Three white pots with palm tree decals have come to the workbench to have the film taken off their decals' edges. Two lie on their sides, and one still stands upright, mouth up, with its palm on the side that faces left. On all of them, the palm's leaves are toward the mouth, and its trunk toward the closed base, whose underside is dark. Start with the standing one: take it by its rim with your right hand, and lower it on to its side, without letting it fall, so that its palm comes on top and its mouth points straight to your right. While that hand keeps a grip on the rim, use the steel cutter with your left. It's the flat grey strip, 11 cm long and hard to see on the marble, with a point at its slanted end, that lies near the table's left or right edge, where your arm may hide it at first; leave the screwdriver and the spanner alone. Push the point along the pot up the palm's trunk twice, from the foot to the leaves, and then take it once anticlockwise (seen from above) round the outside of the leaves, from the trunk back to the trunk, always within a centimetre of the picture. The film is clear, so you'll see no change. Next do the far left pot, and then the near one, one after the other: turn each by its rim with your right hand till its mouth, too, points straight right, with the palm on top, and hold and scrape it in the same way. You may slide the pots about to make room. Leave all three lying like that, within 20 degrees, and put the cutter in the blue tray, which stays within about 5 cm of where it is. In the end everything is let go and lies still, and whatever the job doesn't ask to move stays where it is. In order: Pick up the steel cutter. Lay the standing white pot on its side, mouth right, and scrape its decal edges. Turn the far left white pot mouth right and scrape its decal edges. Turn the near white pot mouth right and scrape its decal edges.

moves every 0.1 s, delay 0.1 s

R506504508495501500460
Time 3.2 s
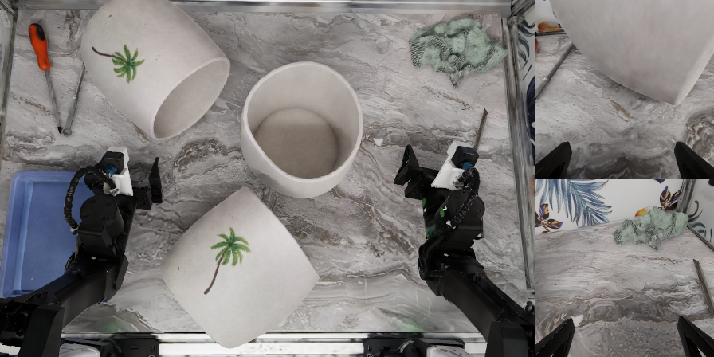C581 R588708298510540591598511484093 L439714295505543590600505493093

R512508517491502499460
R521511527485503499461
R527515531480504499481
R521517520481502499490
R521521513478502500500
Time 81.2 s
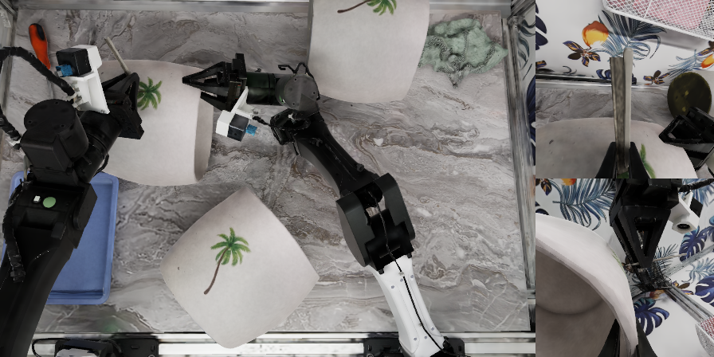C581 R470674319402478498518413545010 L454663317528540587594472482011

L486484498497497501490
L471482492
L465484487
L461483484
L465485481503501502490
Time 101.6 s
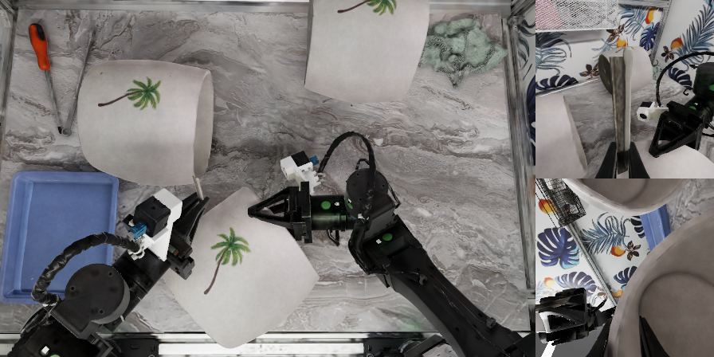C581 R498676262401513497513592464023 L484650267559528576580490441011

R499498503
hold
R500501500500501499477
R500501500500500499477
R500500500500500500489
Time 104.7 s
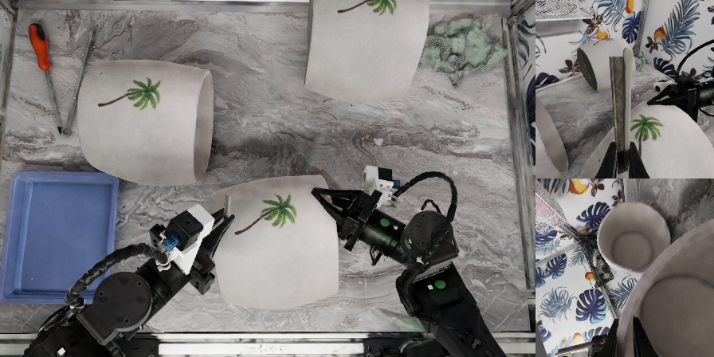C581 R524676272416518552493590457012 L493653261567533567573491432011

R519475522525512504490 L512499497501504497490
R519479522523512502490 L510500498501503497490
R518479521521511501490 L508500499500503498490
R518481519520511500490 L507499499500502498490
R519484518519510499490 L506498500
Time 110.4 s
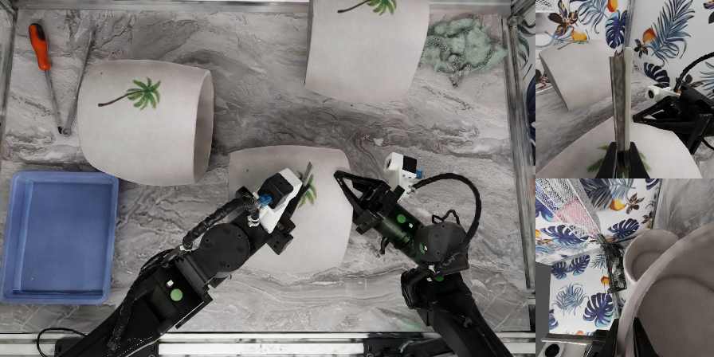C581 R533674279423502564486597480012 L521662274572529563568489428011

L474484491
L467488485
L461493484
L462502484
L467515489498499503490
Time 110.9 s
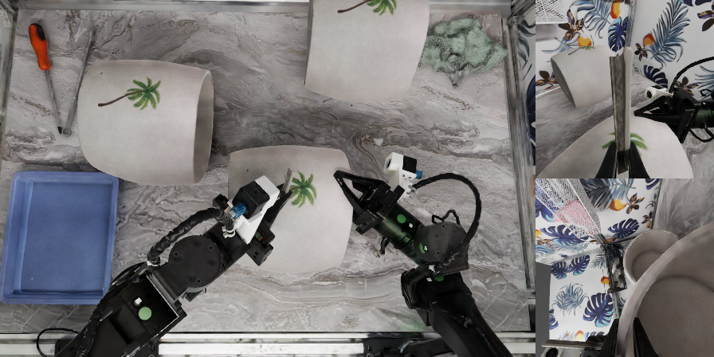C581 R533674279423502564486597480012 L510656269572527564569488428011

L473520495498500504490
L484520499499500503490
L492519501
L497514501
L499508502
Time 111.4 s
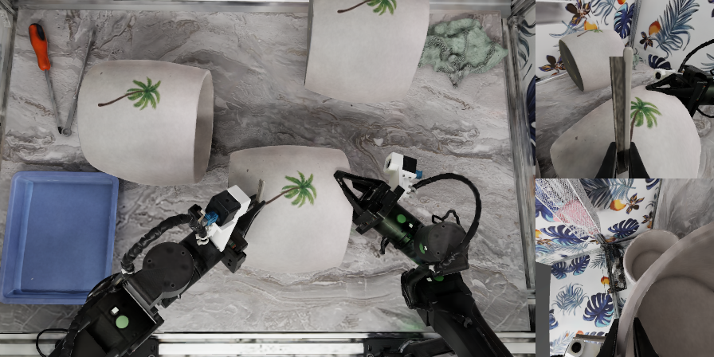C581 R533674279423502564486597480012 L504663267571531564569487429011

L500506502
L501505502
L505505502
L510504502
L515503505
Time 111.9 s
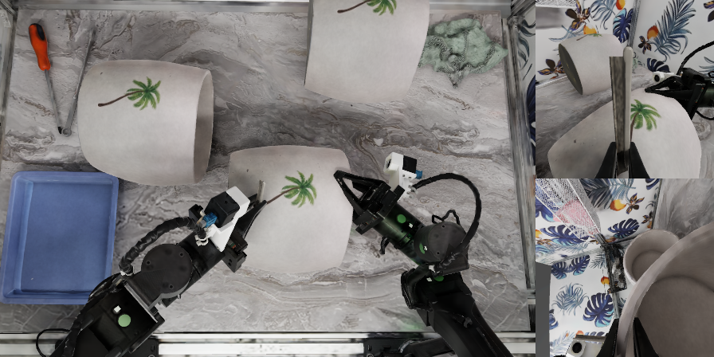C581 R533674279423502564486597480012 L504663267571529564569487429011

L519503506500499503490
L519503508499499503490
L518504509499499503490
L517505511499499503490
L517505511499499503490
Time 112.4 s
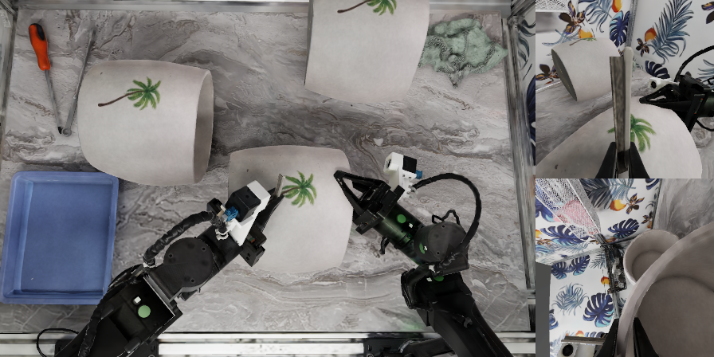C581 R533674279423502564486597480012 L511662270572528564568488428011

L516505510499499503490
L514506509499498503490
L512506507499498503490
L508505505499499502490
L508506504
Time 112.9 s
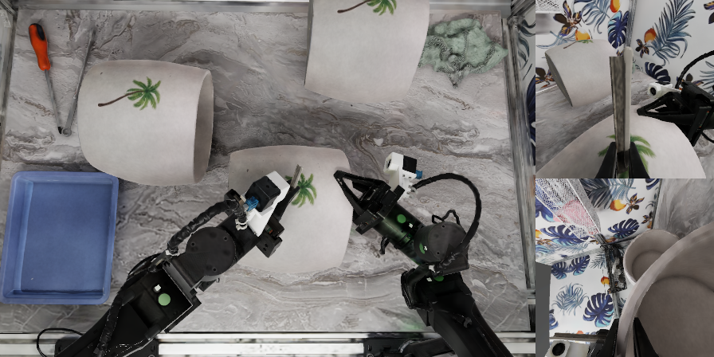C581 R533674279423502564486597480012 L517662273572528564568489428011

L508506504498499502490
L510506504498499502490
L511506503498499502490
L509506503498499502490
L506505503498499502490
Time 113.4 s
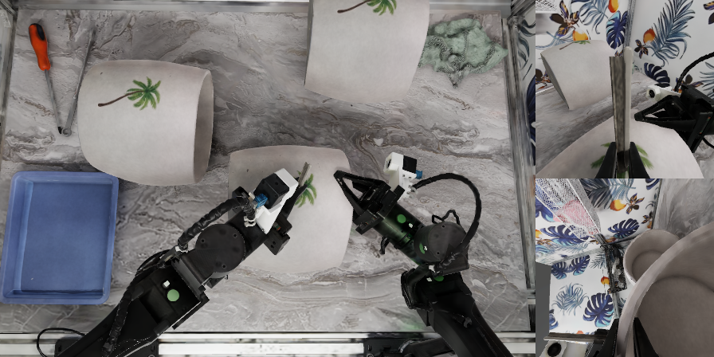C581 R533674279423502564486597480012 L520663273572528563568489428011

L503505502498498502490
L502505502498498503490
L502505502499499503490
L502505502499499503490
L501505501
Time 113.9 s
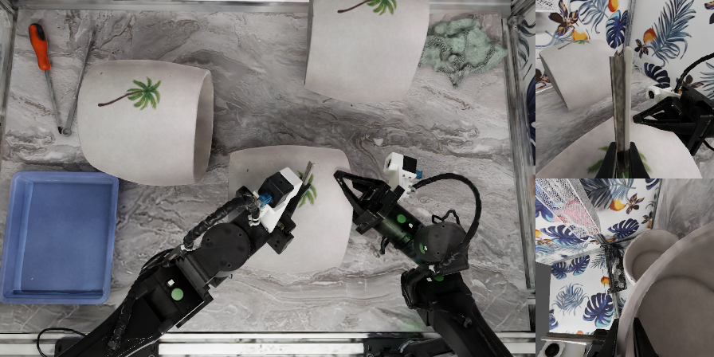C581 R533674279423502564486597480012 L521663274572528564568489428011

L500505501
L500505500
L500504500
L499504500
L499504500
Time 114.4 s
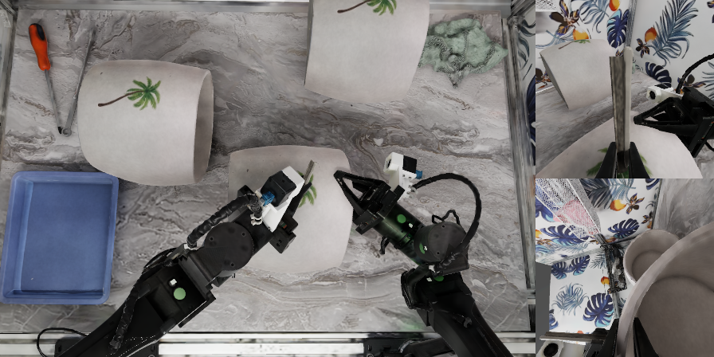C581 R533674279423502564486597480012 L521663274571529564569489429011

L499504500
L499504500
L499504500
L499504500
L499504500
L499496502
L500487504
L487487500
L474487494
L475493494
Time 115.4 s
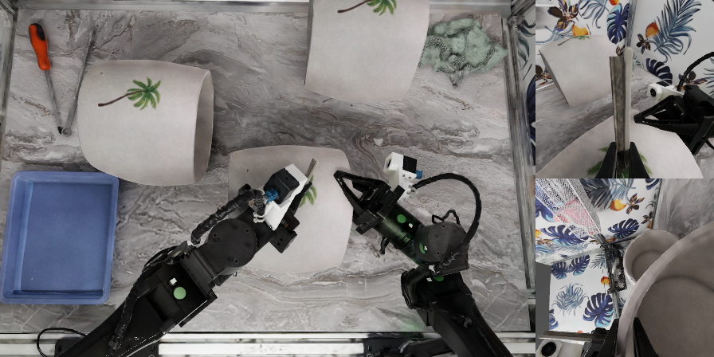C581 R533674279423502564486597481012 L520663274570533563569489429011

L482499494502500497490
L494503496502501497490
L498506497502502498490
L500505493
L502504489
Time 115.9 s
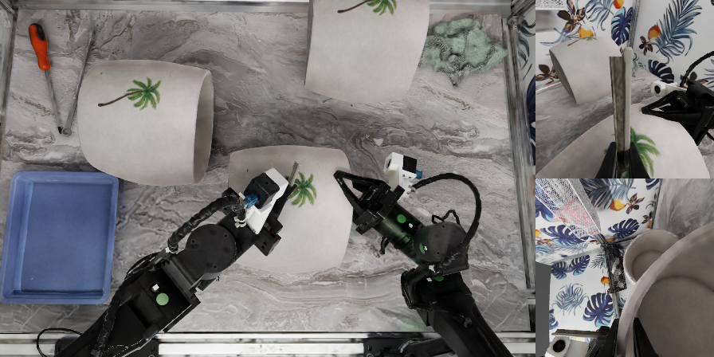C581 R533674279423502564486597481012 L516662273570530565570489429011

L508505484
L512505481
L516506481
L516507486
L515506495
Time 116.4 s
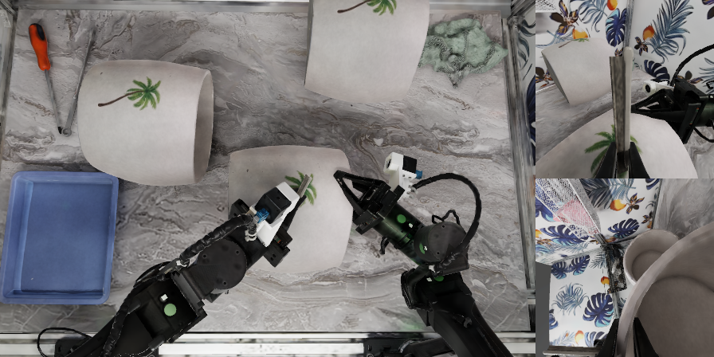C581 R533674279423502564486597481012 L520662268571529564569491428011

L516506501
L518506502497499499490
L518506502497499499490
L515506505
L512506509
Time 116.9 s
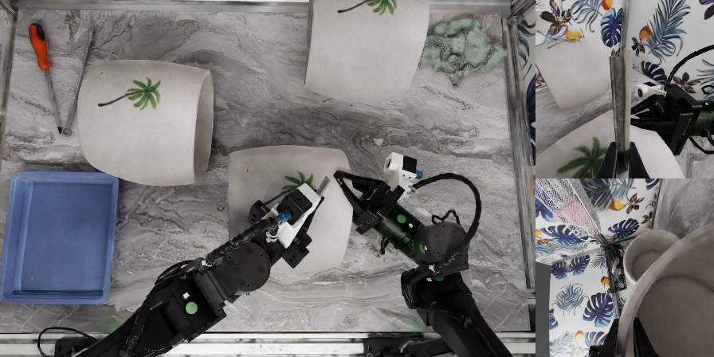C581 R533674279423502564486597481012 L527663269571529564569490428011

L506505513
L502505516
L498506518
L494507522
L494508523
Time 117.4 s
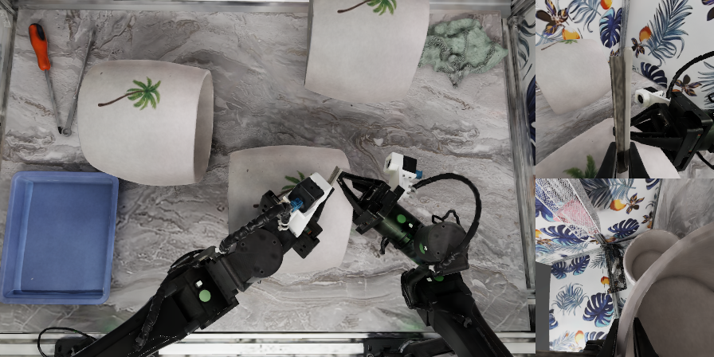C581 R533674279423502564486597481012 L530664274572529563568489428011

L494509522
L491508515
L487506508
L484506505
L481505504
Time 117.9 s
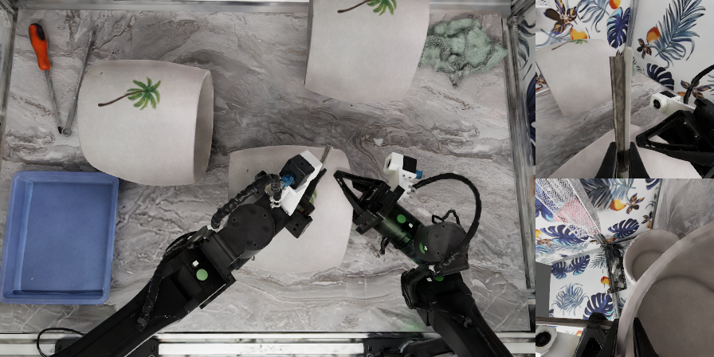C581 R533674279423502564486597481012 L527665280571529564570488429011

L478503499
L478502494
L478501490
L478501489
L483501487
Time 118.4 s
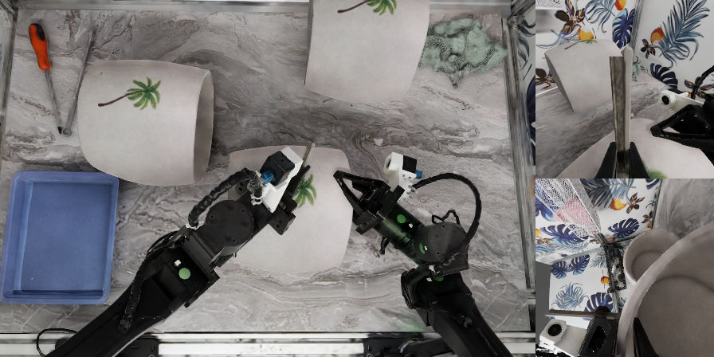C581 R533674279423502563487597481012 L520664280570529565570489430011

L488501484
L491501482
L490501480
L491501480
L494501479
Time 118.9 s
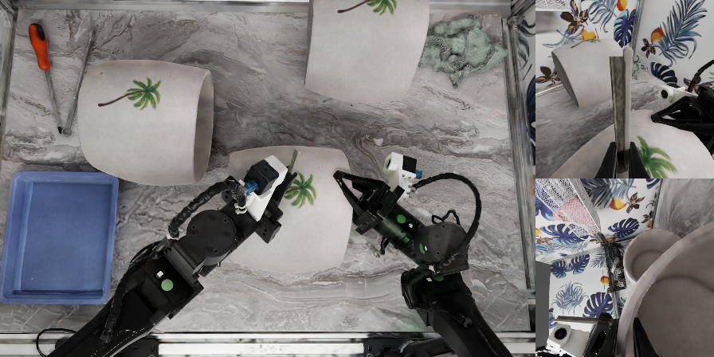C581 R533674279423502563487597481012 L515663277570529565570489430011

L499502480
L503503482
L502504486
L500505489
L498498492
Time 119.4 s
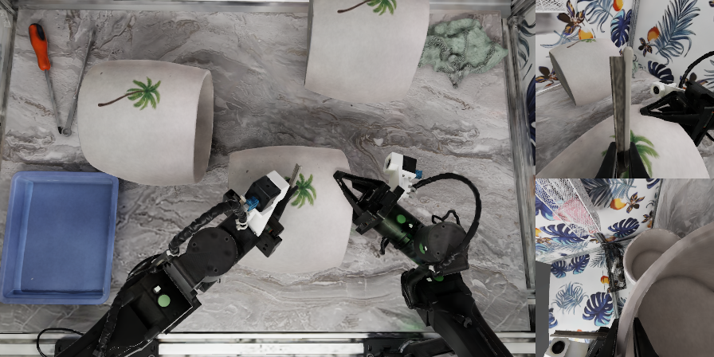C581 R533674279423502563487597481012 L516662273570529565570490429011

L498491493
L498480493
L499470494
L499470494
L500470495502501495490
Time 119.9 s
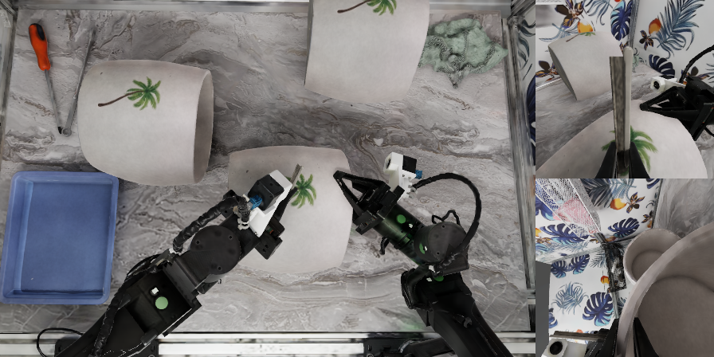C581 R533674279423502563487597481012 L516661272568536564571491430011

L500474496503501494490
L501473496504501493490
L502469497505501492490
L502469497505501492490
L502471498505500492490
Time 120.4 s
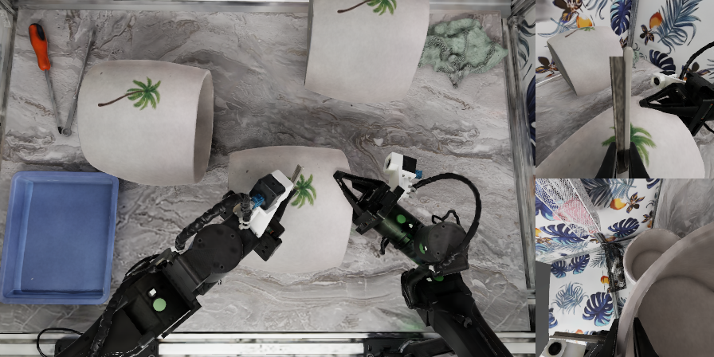C581 R533674279423502563487597481012 L515662271568538563570491430011

L502477499504500493490
L502486500503500495490
L502494502502500497490
L501498502
hold
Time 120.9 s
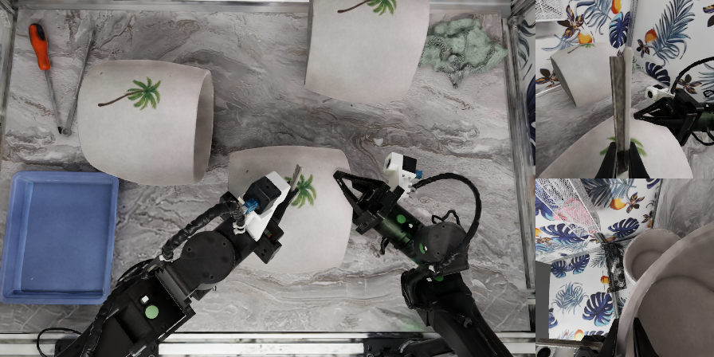C581 R533674279423502563487597481012 L516654271570530564570489429011

hold
L500503500
L500504500
L499504500
L499504500
L500504500
L500504500
L500504500
R500500500500500500539 L487500500498499505490
R500500500500500500539 L475495500496499508490
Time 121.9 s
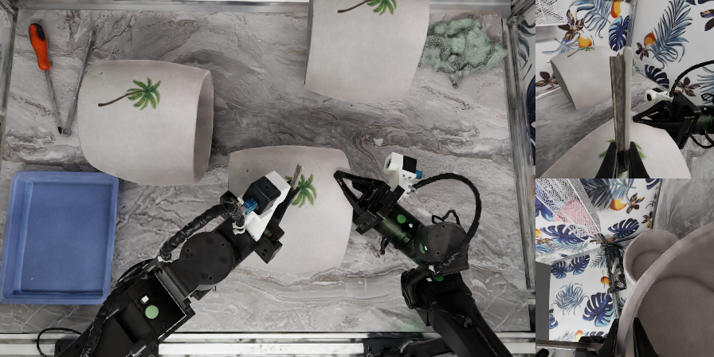C581 R534674280424502565487597481022 L516654271571530564569489429011

R503499496499500501540 L462496499494498512490
R502495490500498502522 L453494500494497513490
R504493488500498503515 L451499497494498515490
R507489487502499503510 L452512494491498517490
R510488486502500503506 L453520493490498518490
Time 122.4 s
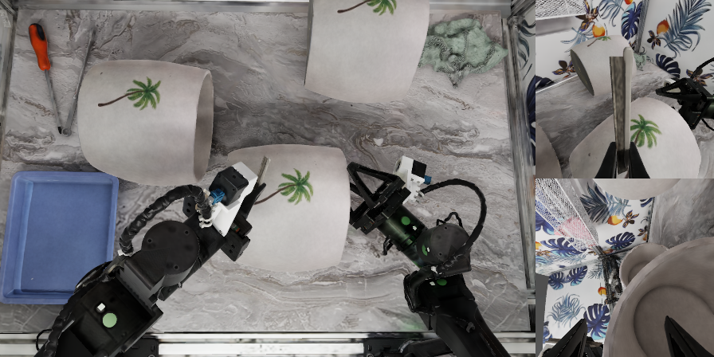C581 R538677280429506570488597480071 L502652272564541565574493433011

R511490485502501503500 L454524492489498517490
R512490485502501503500 L454524491489498516490
R512491486501501503500 L454523490489498515490
R512492487501501503500 L455522489489498515490
R516493492501503503500 L456522488489498514490
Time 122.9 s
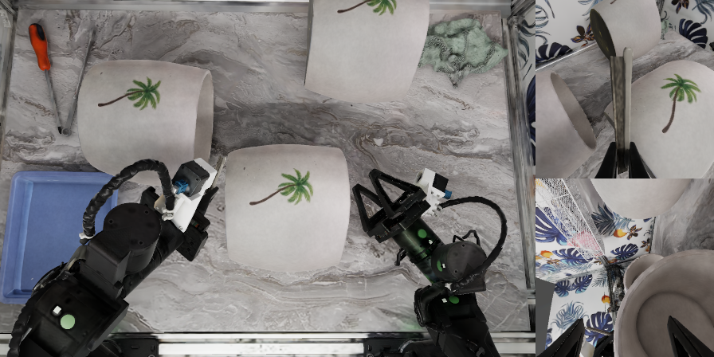C581 R547676277438505578486598483075 L482661271549561562579498439011

R521495498501505502500 L457523487489498513490
R525496503501506502500 L458523487489497513490
R519495502502503502500 L458525485488497512490
R511494499502500502500 L458529484486497512490
R505493497503498502500 L458531483485497512490
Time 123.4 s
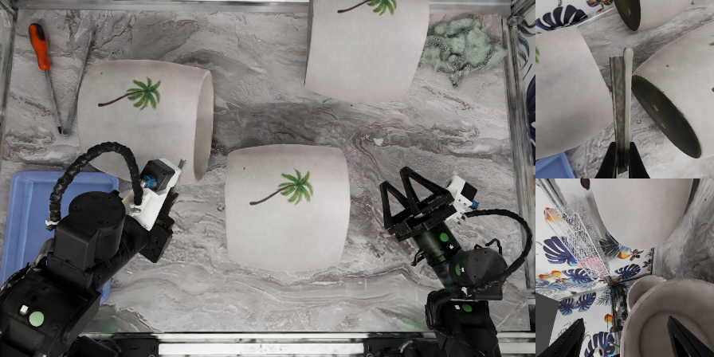C581 R559677279450506587484598484075 L468667270537573558583502444011

R497491496503496502500 L458534480484497512490
R492491494503494502500 L459535478483497512490
R489489494503493502500 L459535478483497511490
R489489494503493503500 L460534477483497511490
R489489494503493503500 L460534477482497510490
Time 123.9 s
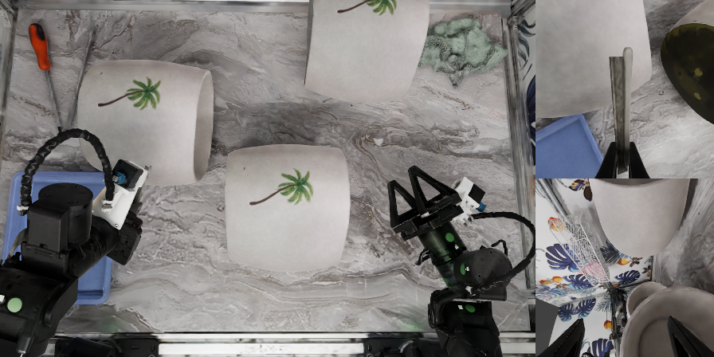C581 R562678280453507588485598484075 L451677266523584549587504452011

R489489494503493503500 L461535476481497509490
R490489495503493503500 L461535476480497509490
R492491496502494503500 L462536475479497509490
R494493497502496502500 L463534474479497508490
R496494499502498501500 L462533473479497508490
